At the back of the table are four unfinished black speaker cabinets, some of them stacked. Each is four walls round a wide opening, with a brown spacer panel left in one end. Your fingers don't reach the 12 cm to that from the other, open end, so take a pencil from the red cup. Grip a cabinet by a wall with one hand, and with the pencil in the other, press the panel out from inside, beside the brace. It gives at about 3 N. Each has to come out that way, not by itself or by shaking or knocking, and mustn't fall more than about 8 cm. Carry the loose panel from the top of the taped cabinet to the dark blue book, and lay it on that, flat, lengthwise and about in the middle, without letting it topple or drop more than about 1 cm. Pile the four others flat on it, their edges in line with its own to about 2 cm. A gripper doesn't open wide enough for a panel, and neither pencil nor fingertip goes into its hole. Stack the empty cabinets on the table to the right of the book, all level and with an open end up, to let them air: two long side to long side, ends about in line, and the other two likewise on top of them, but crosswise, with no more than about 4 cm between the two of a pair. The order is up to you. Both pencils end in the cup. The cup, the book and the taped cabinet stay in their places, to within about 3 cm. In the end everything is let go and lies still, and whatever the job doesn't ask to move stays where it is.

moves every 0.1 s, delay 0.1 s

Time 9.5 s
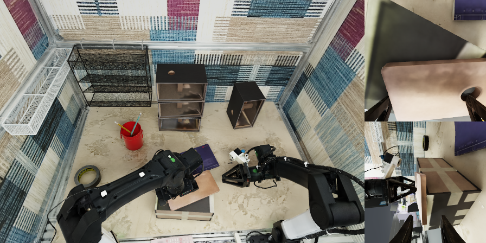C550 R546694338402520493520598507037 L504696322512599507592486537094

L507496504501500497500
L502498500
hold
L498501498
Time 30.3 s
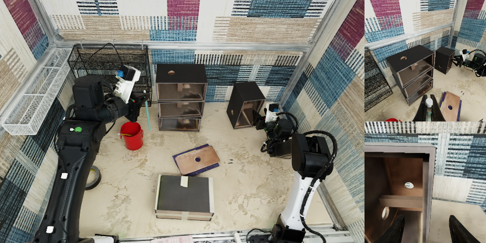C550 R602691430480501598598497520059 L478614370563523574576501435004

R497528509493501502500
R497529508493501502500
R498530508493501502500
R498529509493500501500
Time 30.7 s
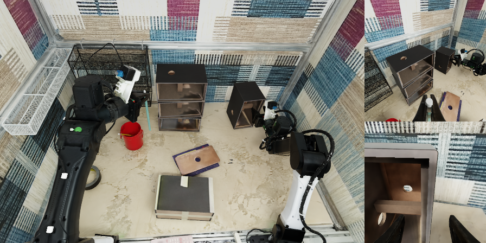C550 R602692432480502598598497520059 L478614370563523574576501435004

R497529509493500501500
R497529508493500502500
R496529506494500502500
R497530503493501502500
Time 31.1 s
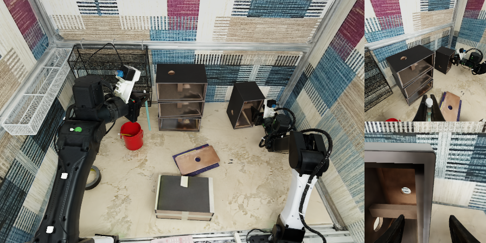C550 R602692435480502598598497520060 L478614370563523574576501435004

R498529502493501501500
R498528501494501501500
R498527501494500501500
R498526501494500502500
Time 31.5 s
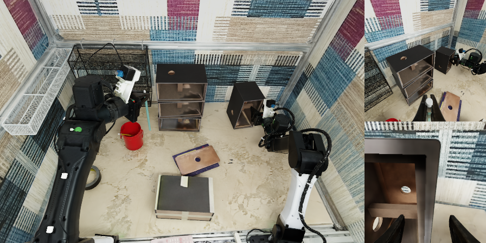C550 R601693435481503598598498520060 L478614370563523574576501435004

R498523501495500501500
R499514500497500501500
R500504500
hold
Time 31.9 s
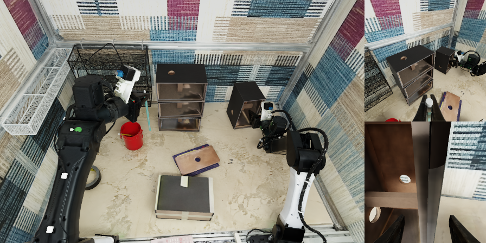C550 R601699435480507598598499520060 L478614370563523574576501435004

hold
hold
R500499500500500500460
R500499500500500500460
R500499500500500500460
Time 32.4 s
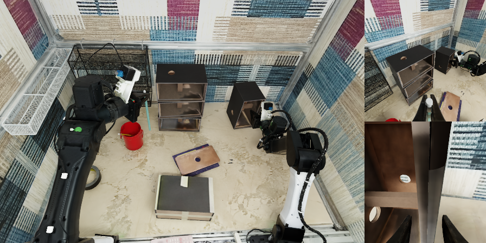C550 R601699435480507598598499520021 L478614370563523574576501435004

R500499500500500500479
R501499500500501500492
R501499500500500500492
R500499500500500500492
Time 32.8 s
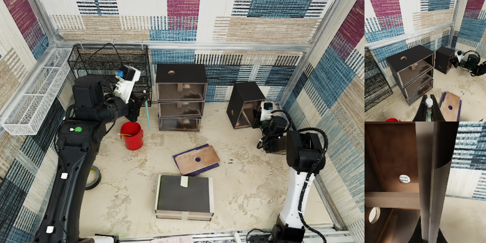C550 R601699435481507598598499519009 L478614370563523574576501435004

R500495498
R501490496499501501492
R501478491498502502492
R502466487496503503492
R502449480494504505492
R503434477495505506492
R497428473495508508492
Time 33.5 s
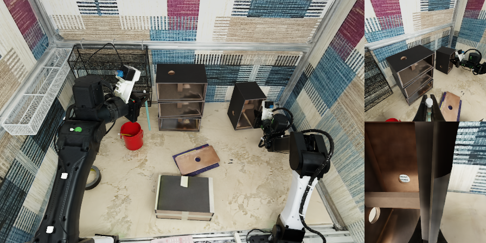C550 R602696430486524596599503514009 L478614370563523574576501435004

R496432482502506507492
R490427481504507509492
R491429491510504508492
R482429484508507510492
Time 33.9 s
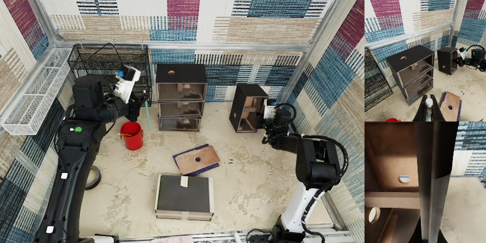C550 R601694424492537593600507506009 L478614370563523574576501435004

R483430490512505509492
R476429484509508511492
R479430491513505511492
R484431496515503510492
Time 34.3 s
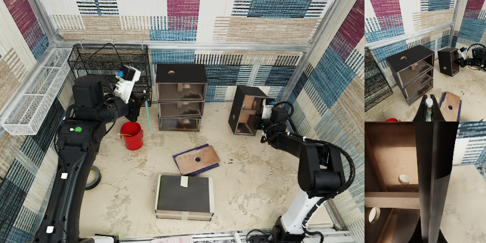C550 R597693418499548588600509496009 L478614370563523574576501435004

R479429493513505512492
R482429496515505511492
R484430499516503511492
R478428495514505513492
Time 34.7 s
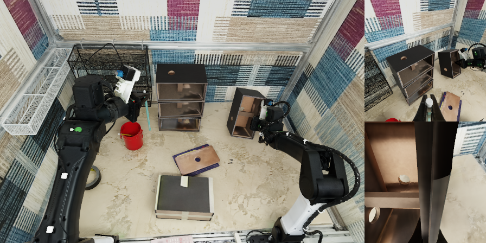C550 R594692414502553585599509491009 L478614370563523574576501435004

R481428500516505513492
R483429502517504512492
R487429508520501511492
R490429512521501511492
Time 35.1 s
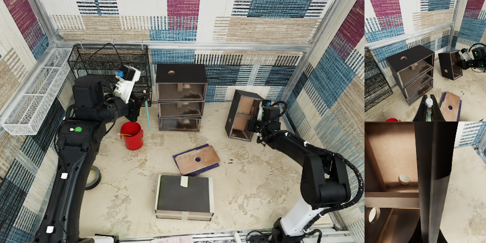C550 R592692410505557582598511486009 L478614370563523574576501435004

R491429513522500510492
R490429513522500510492
R490431514522499509492
R480428506517504511492
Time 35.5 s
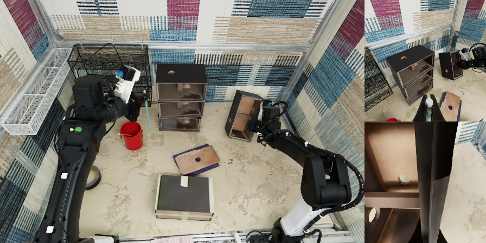C550 R591691408505561579597515482009 L478614370563523574576501435004

R481429509518503509492
R485430513521502506492
R495431522525502504492
R504431527528504502492
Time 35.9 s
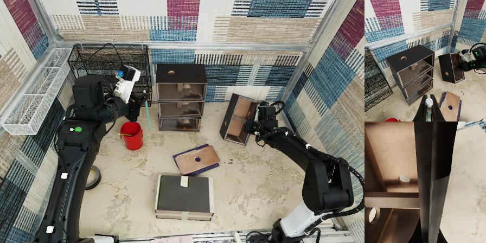C550 R585691403501567574597518482009 L478614370563523574576501435004

R507430530529504502492
R508430530529504501492
R507430530529503501492
R505432531529503501492
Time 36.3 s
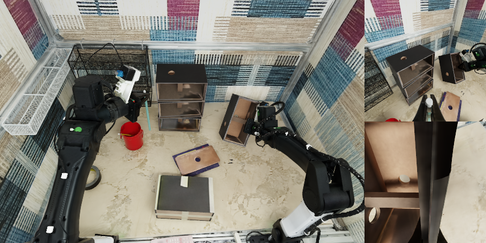C550 R586689403503566575596519480009 L478614370563523574576501435004

R492433520522506504492
R489441518519505505492
R479451506511509508492
R469463496503511511492
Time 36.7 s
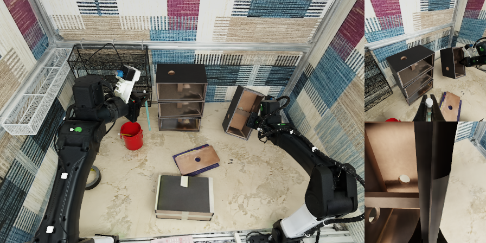C550 R586677404507561579595521476009 L478614370563523574576501435004

R473477496501509510492
R473485491496510510492
R475489487493514511492
R484492493495513508492
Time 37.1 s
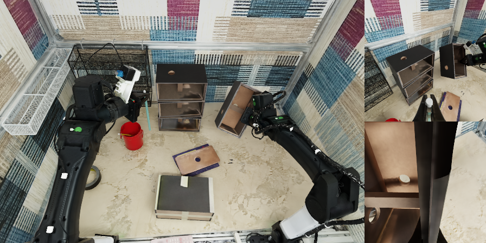C550 R576670397505569572591527468009 L478614370563523574576501435004

R482493494494516508492
R478498494491517508492
R484505499492515504492
R478516499490514504492
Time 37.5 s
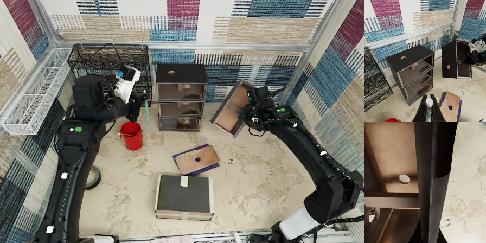C550 R568660390504575566582535455009 L478614370563523574576501435004

R474529495486515504492
R479535497485513501492
R475540494483512500492
R473542491483512500492
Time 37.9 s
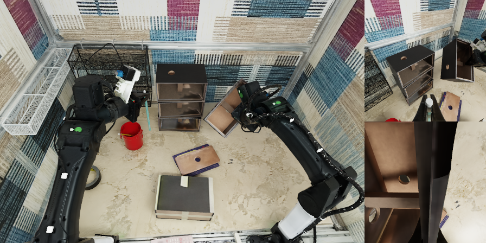C550 R560661384503583556573536442009 L478614370563523574576501435004

R475540492484512499492
R471543490484512500492
R469545487482511500492
R472547487482510499492
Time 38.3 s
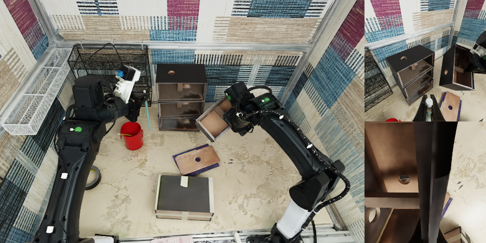C550 R550663379499589545562536430009 L478614370563523574576501435004

R471550484480510498492
R471553481479510497492
R475552482480509495492
R476553481479508495492
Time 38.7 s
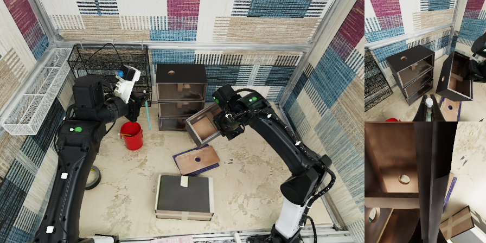C550 R541667374494593535552533421009 L478614370563523574576501435004

R481552481479507494492
R485551483480505493492
R490549484482503491492
R494549485482502490492
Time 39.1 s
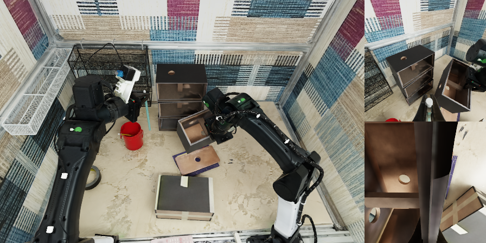C550 R533671370488596525541528413009 L478614370563523574576501435004

R497548486483501490492
R499548487483499489492
R500548487484498488492
R500549487484497488492
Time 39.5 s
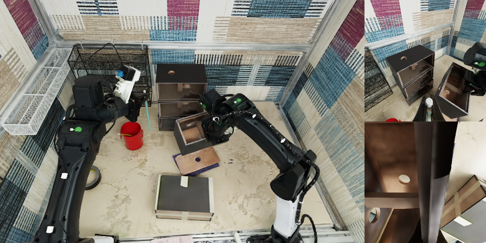C550 R530673368484597520534524409009 L478614370563523574576501435004

R500549486484497488492
R500549485484496488492
R501548485484495488492
R503547487486494487492
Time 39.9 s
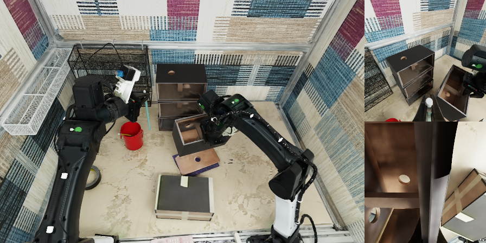C550 R528674367482597517530522407009 L478614370563523574576501435004

R505546488487493486492
R507546489488493485492
R507546489488493485492
R507546489488492485492
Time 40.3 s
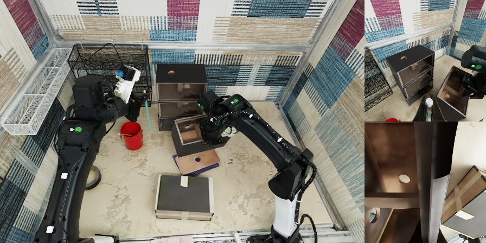C550 R528674366482597516529521407009 L478614370563523574576501435004

R508543489488492486492
R509537490490493487492
R511525491492496490492
R510511493496498493492
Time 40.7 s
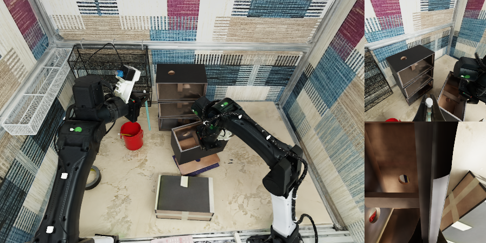C550 R527685365490599506537509407009 L478614370563523574576501435004

R509499495499499496492
R506495497
R504495497
R503495497
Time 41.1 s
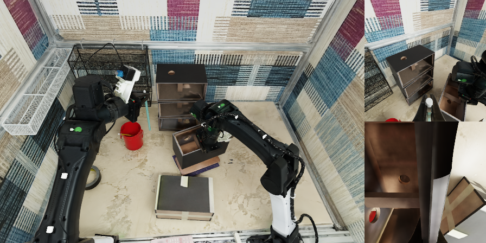C550 R529686364493600505538507408009 L478614370563523574576501435004

R502495497
R501495498
R501495499
R500495500
